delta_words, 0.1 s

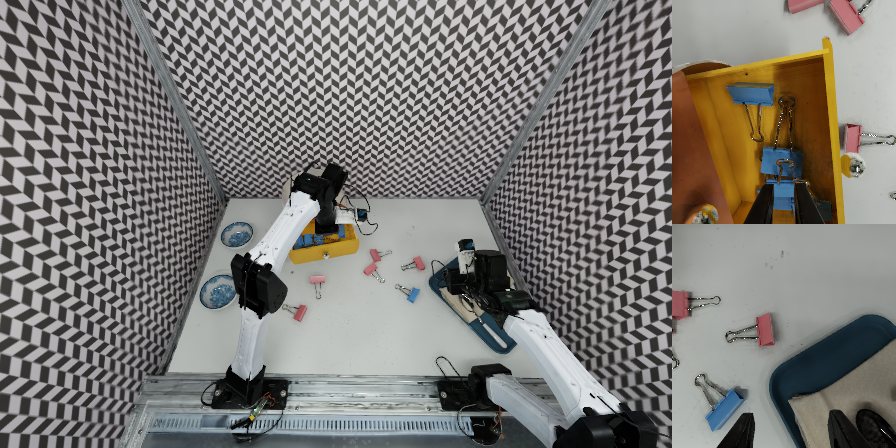R 343 728 396, -7 71 70, 100 0 10, 46. L -23 666 518, 12 96 27, 5 27 -96, 12. Camera 880, -1 78 63, 100 1 0

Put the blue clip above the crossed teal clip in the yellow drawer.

R right 0 tipaway 0 L right 37 up 4 near 15 tipaway 1 cw 6 tipright 5 open 8
